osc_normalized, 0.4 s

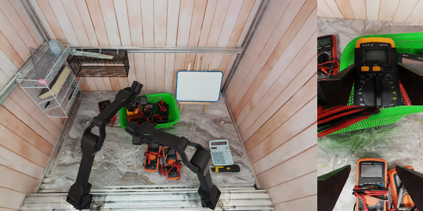R 283 -33 92, 36 -18 -92, -12 -98 15, 86. L 526 105 138, 57 13 -81, 15 -99 -6, 64. Camera -116 -59 907, 63 -1 -78, -1 -100 0

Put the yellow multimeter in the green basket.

[0.000, 0.000, 0.000, 0.000, 0.000, 0.000, -1.00, 0.022, -0.023, -0.021, 0.000, 0.019, 0.014, 0.45]
